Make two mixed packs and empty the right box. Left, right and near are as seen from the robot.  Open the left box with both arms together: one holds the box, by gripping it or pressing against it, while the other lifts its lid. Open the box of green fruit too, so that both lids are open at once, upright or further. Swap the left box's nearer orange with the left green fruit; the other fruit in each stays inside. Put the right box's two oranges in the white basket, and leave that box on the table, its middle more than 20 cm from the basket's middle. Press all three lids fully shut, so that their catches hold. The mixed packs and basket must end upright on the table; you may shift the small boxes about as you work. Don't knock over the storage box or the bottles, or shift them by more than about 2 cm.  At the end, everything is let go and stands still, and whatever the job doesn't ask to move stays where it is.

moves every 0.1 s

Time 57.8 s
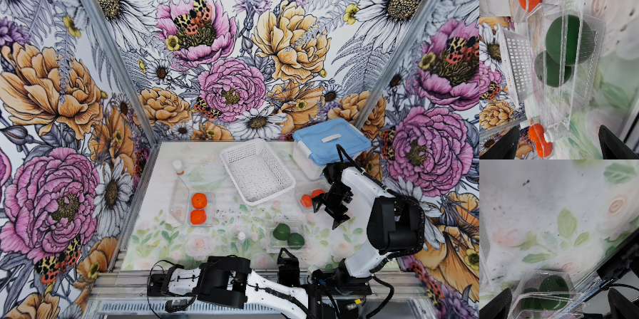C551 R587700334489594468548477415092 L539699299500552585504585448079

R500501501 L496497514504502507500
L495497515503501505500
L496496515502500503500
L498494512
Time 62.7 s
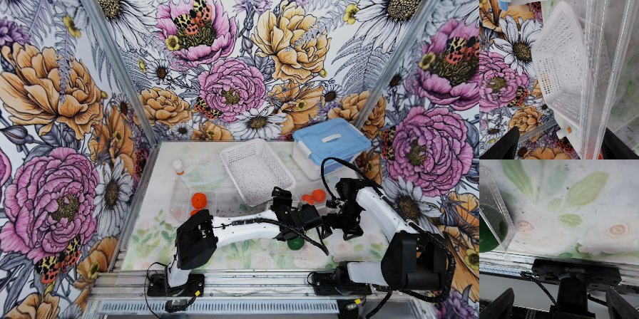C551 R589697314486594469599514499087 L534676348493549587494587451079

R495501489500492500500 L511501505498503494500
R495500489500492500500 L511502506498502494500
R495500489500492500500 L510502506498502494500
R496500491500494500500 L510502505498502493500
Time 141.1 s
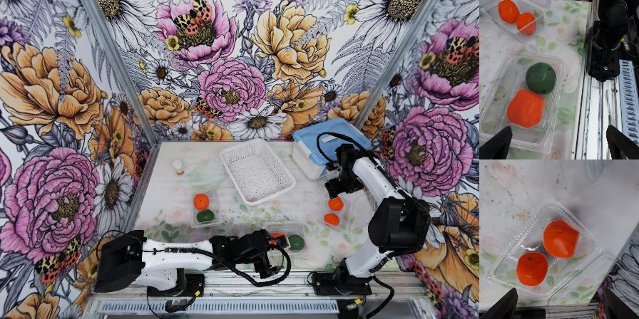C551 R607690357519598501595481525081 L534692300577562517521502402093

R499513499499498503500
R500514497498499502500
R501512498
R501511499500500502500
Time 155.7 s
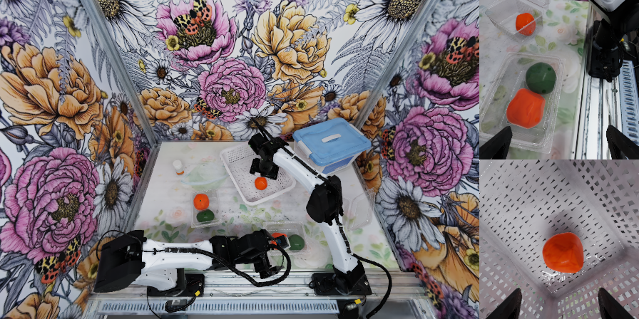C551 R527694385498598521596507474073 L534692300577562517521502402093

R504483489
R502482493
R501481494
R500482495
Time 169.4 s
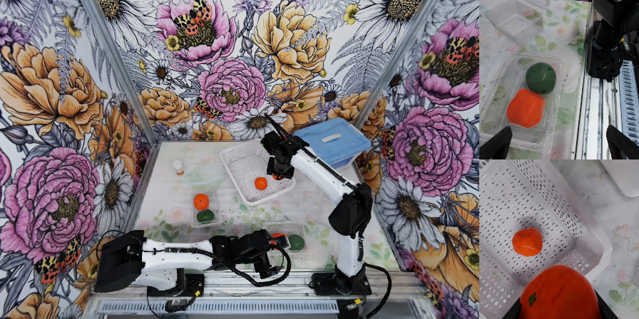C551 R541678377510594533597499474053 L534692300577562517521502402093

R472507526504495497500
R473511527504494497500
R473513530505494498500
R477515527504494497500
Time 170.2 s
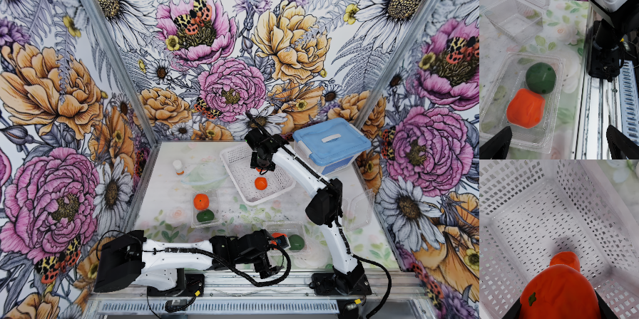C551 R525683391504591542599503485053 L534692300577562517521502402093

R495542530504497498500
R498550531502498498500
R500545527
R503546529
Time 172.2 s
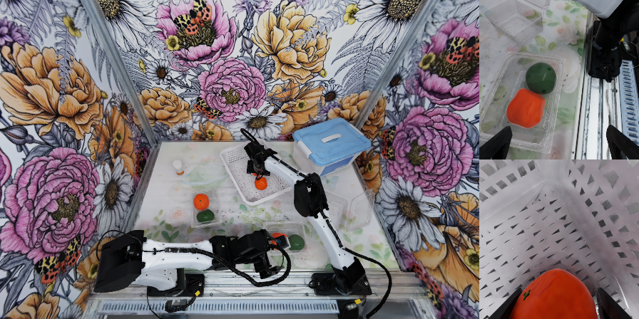C551 R525718410504590544599502488070 L534692300577562517521502402093

R499478487
R498456476
R498435467
R498425468
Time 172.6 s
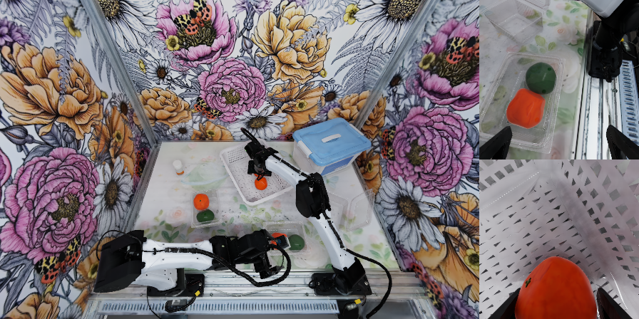C551 R525712406504591542599501488070 L534692300577562517521502402093

R496426469503500501500
R500439471
R503450471
R505463478500502498500
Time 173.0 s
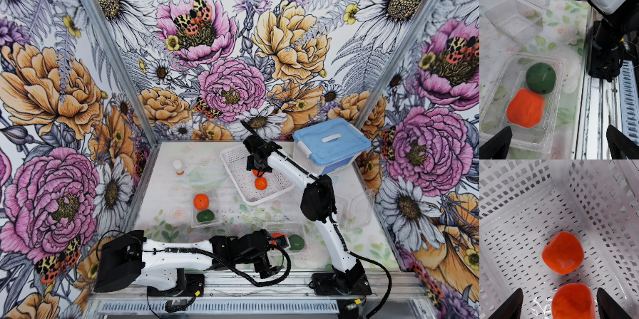C551 R523698400503590543599502490070 L534692300577562517521502402093

R505470484
R504473489
R503476492502502500500
R503476493502502500500
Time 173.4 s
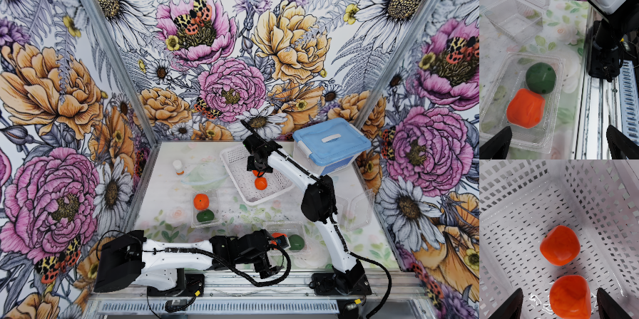C551 R524697398504591541599500489070 L534692300577562517521502402093

R502476494503502501500
R501478495503502501500
R500483496
R501494498
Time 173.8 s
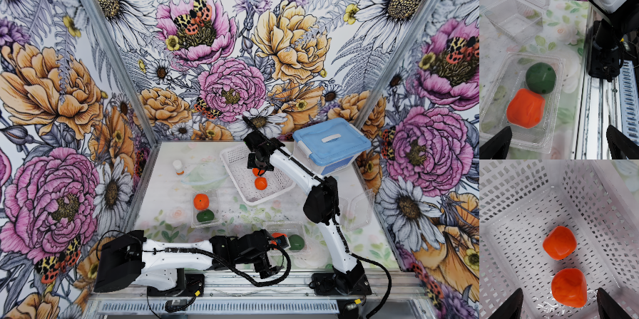C551 R524690397504590544599502488070 L534692300577562517521502402093

R501503500
R501506500
R500505501
R500505501
R500505501
R500505501
R500505501
R499505501
R499505501
R499504501
R512492487
R525480472499499499500
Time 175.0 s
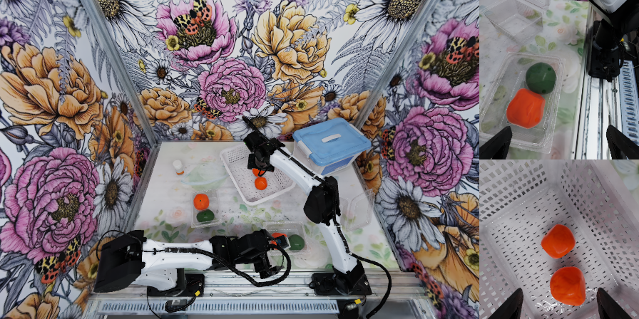C551 R526691394506591542599500487070 L534692300577562517521502402093

R535474465499499500495
R534459470503499503495
R533458478506499505500
R525473486504499504500
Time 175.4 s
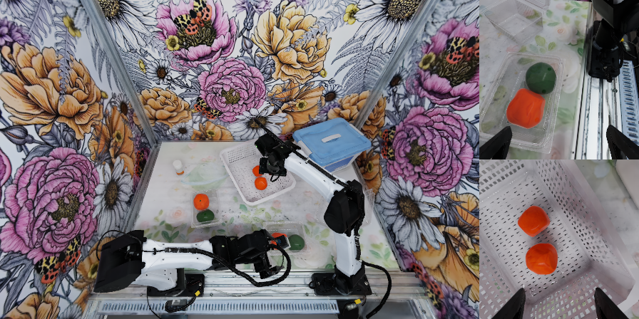C551 R537683384507590542599499487066 L534692300577562517521502402093

R526485485502499502495
R528490483501498502495
R535489477500498502491
R528484483502499503493
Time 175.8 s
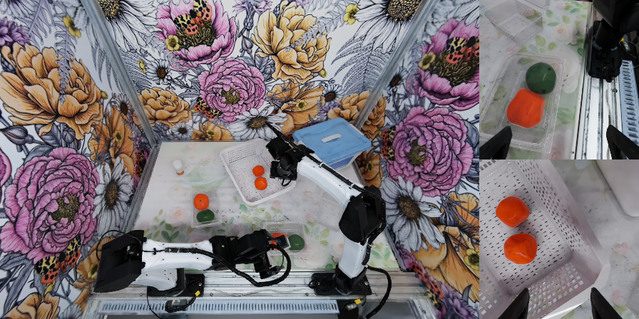C551 R547681378508591541599498486056 L534692300577562517521502402093

R527481485503498504491
R528485483503497504491
R535490478501497503493
R527490483501498503500
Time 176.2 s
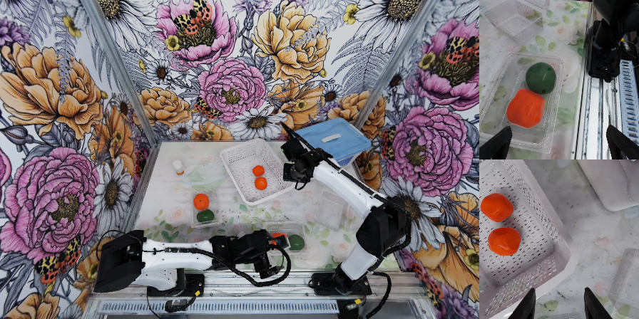C551 R558678372507591542599499485046 L534692300577562517521502402093

R525489484502497504491
R526491481501496503495
R534493476499496503494
R527491481500497503500
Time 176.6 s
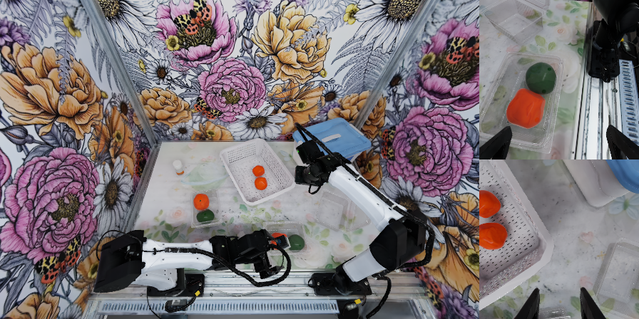C551 R568675367505590542599501485037 L534692300577562517521502402093

R527491480500496503495
R528493476498495503491
R534494473497496502492
R524494478498496502500
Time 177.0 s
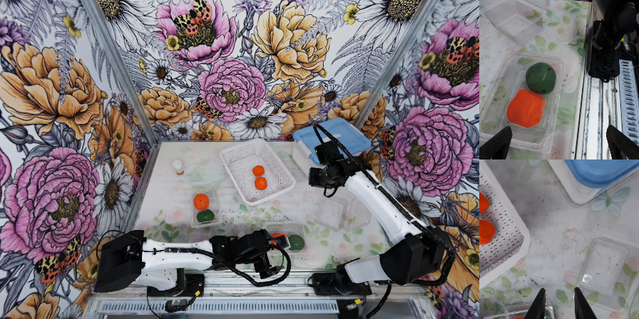C551 R578672362504590543599503484028 L534692300577562517521502402093

R523495477498495502491
R525496475498494503495
R534496471497495503494
R524495476498495502500
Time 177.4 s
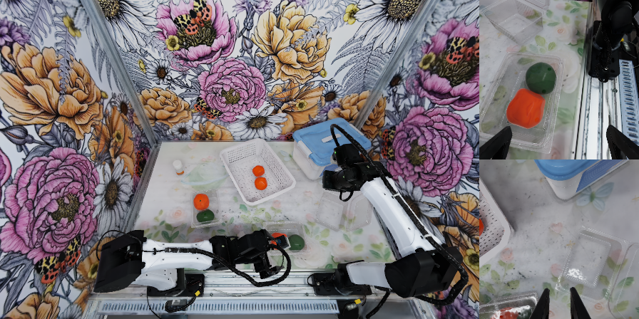C551 R589670357504591542599504484019 L534692300577562517521502402093

R521496476498494502495
R522498474498494502492
R529498471498495503493
R522497475498495502500
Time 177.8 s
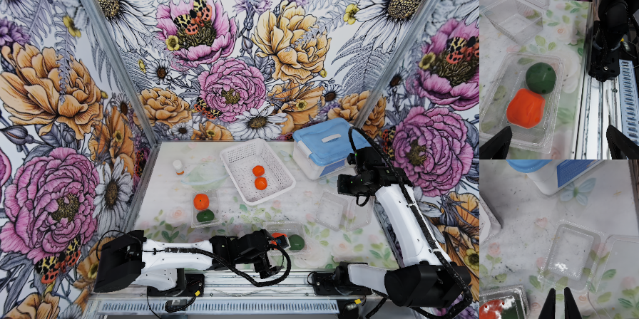C551 R600668351504591542598503483010 L534692300577562517521502402093

R519497476499494502500
R521498476499493502500
R528496474500494502500
R519497478500494502500
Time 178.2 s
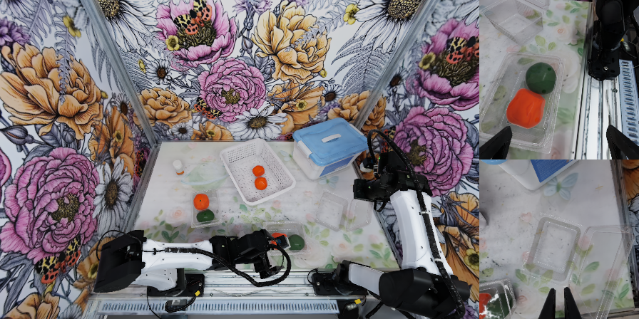C551 R611667345505591541598503481010 L534692300577562517521502402093

R516501478500493502500
R518504478500493502500
R525506474500495502500
R514506480500494502500
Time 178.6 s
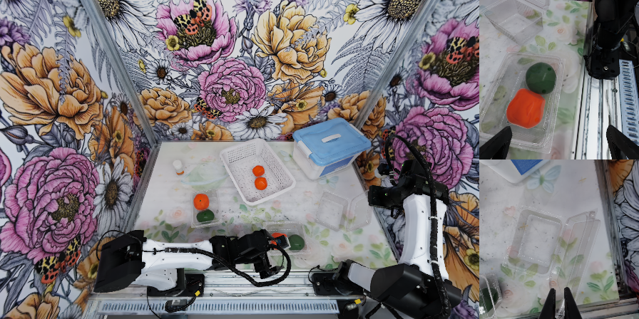C551 R621667338506592539598502480010 L534692300577562517521502402093

R512511483500492503500
R514515485500492503500
R521519483500494503500
R519525485500494504500
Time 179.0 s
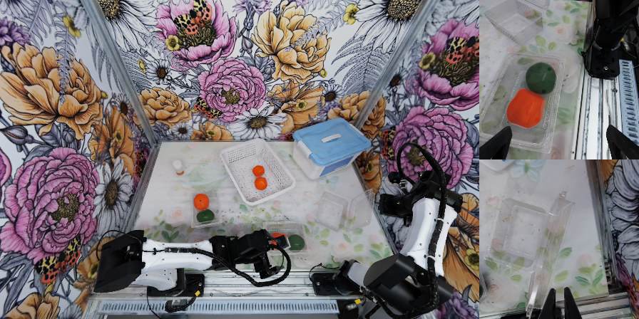C551 R629672332505593537598502480010 L534692300577562517521502402093

R513526489502493504500
R508525493503493503500
R503516498504493502500
R497513504505493502500
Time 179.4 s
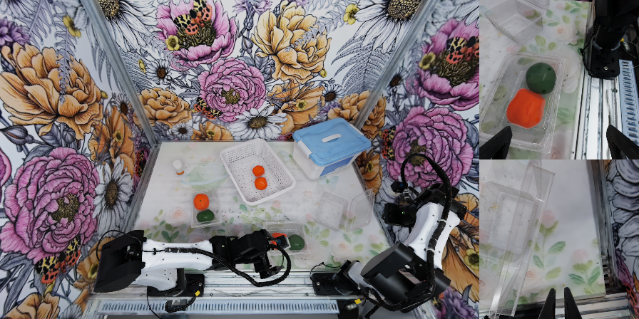C551 R634679327502594534598504482010 L534692300577562517521502402093

R493513506506494503500
R490515505505495504500
R490512505505496504500
R492509505505496503500
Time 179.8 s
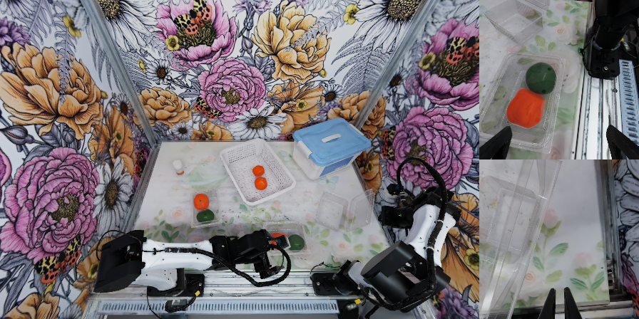C551 R633683328500594535599506486010 L534692300577562517521502402093

R492508505505497503500
R491508504505497503500
R490508504505497503500
R491506504505497503500
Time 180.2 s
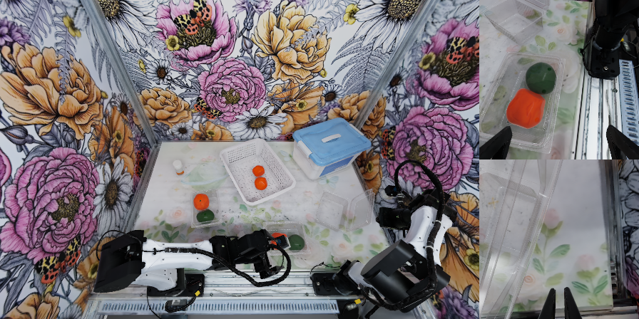C551 R632687328498593536599507486010 L534692300577562517521502402093

R492502504505497503500
R492499504505497502500
R492499503504497502500
R492499503504498503500
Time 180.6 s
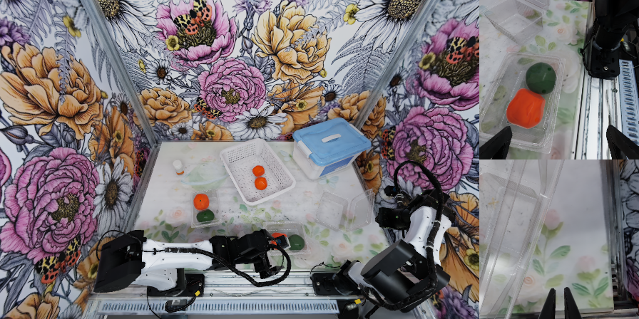C551 R632687328498593536599507487010 L534692300577562517521502402093

R492500502504498503500
R493500502503498502500
R495499501502499501500
R498499501
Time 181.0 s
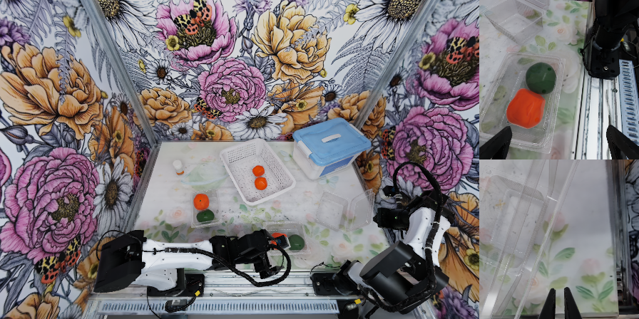C551 R630687329496592539599509489010 L534692300577562517521502402093

hold
hold
hold
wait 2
R486486507501500499500
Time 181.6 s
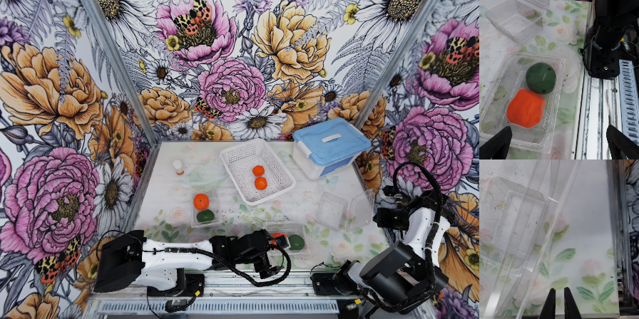C551 R630687329496592539599509489010 L534692300577562517521502402093

R472472515503500498500
R462473519
R462479518501504499500
R473491512498507501500
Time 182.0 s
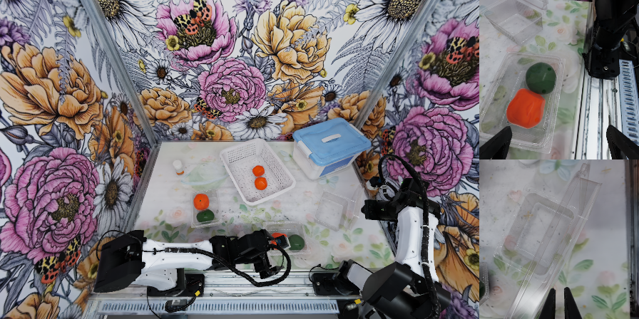C551 R617680336494590543600508497010 L534692300577562517521502402093

R476500512497508501500
R475503515498509500500
R479504515499508499500
R479511516499508499500
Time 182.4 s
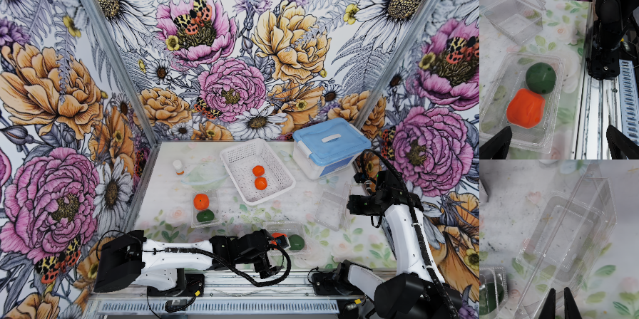C551 R605682340492591540599510496010 L534692300577562517521502402093

R482518517498509499500
R484521518498508499500
R483525519499507498500
R485528520501507498500
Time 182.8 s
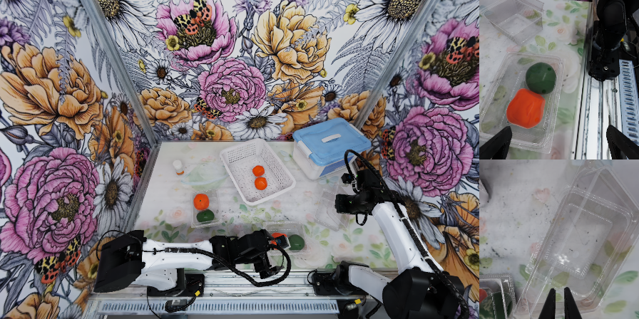C551 R597689343492593537599511494010 L534692300577562517521502402093

R487524518502507497500
R496526524503507497500
R504528529504507497500
R507525528504506497500
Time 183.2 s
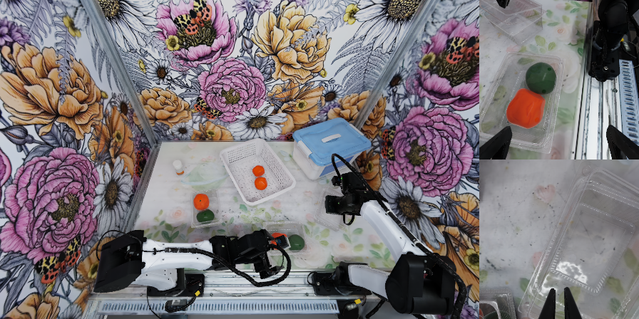C551 R593698347493593535599511492010 L534692300577562517521502402093

R507524517502504497500
R506522508501503497500
R506519502500503497500
R505515499498503497500
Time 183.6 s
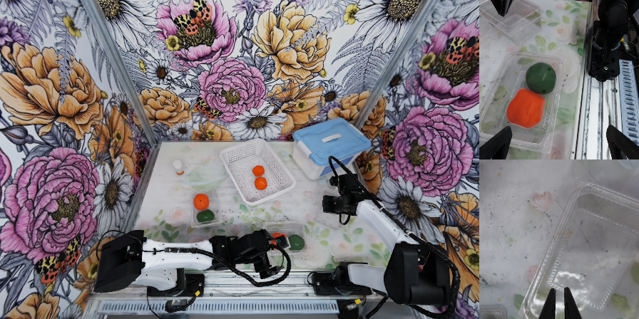C551 R594704351493592539599511491009 L534692300577562517521502402093

R505515494495503498500
R505515492494503497500
R505515491494502497500
R505515491494502497500
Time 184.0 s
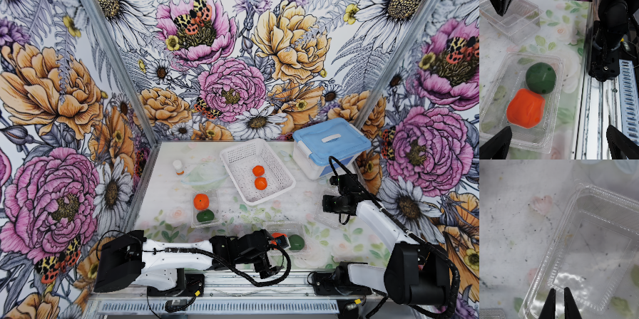C551 R594704352493591540599511491009 L534692300577562517521502402093

R505498496496502498500
R505481501499502498500
R505464501499502498531
R505448503500502497531
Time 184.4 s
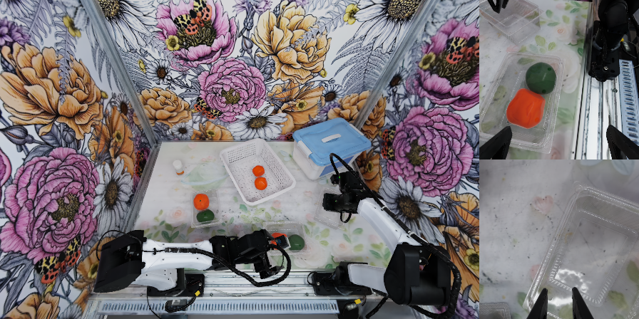C551 R594698352493592539599511491032 L534692300577562517521502402093

R505443502501502497540
R505447497499502497531
R505469492497502497519
R505486492496502497500
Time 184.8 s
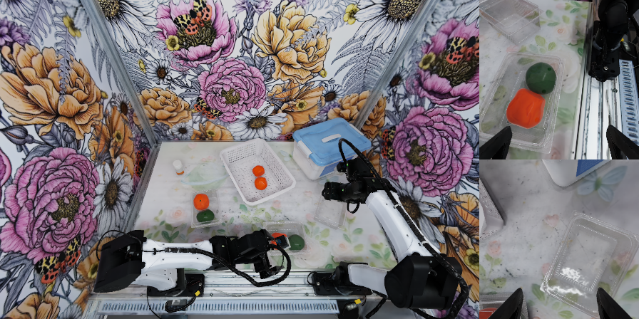C551 R594683354494591542599511491070 L534692300577562517521502402093

R505497492496502497500
R505498496497502497500
R505496500499502497500
R505495502500502497500
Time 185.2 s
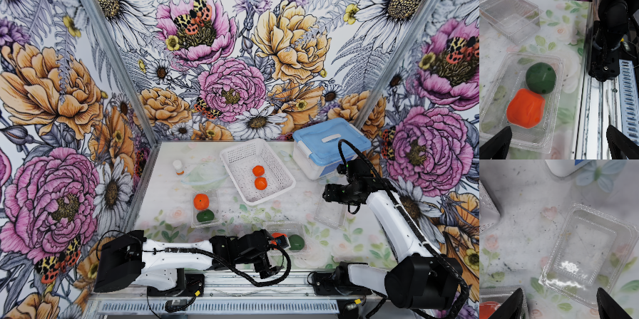C551 R594684351494592538599510490070 L534692300577562517521502402093

R504495503
R503497502
R501499501
hold
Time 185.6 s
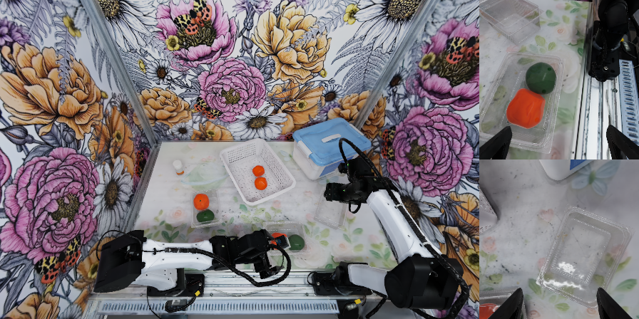C551 R595683352497592539599508489070 L534692300577562517521502402093

hold
hold
hold
hold
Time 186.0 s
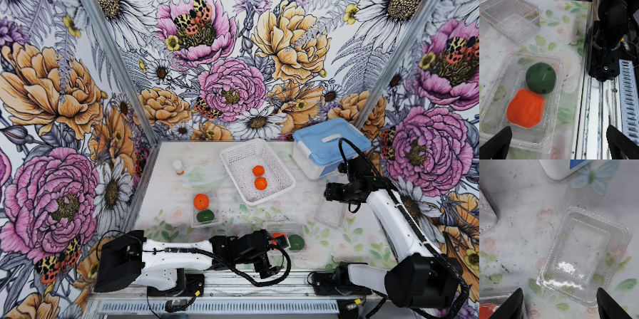C551 R595683352497592539599508489070 L534692300577562517521502402093

hold
hold
hold
hold
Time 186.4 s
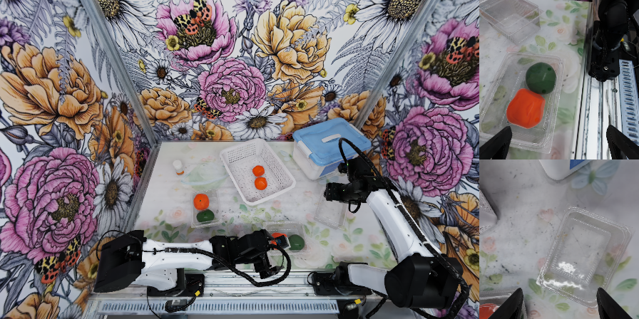C551 R595683352497592539599508488070 L534692300577562517521502402093

hold
hold
hold
hold
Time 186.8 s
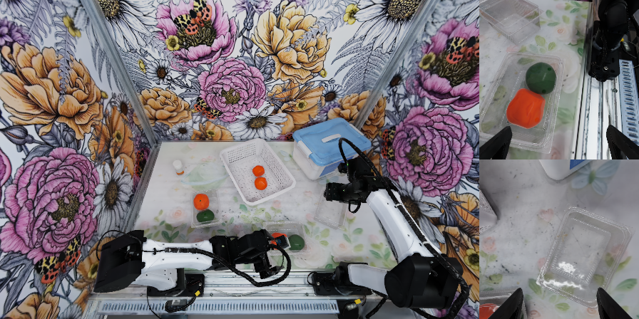C551 R595683352497592539599508488070 L534692300577562517521502402093

done
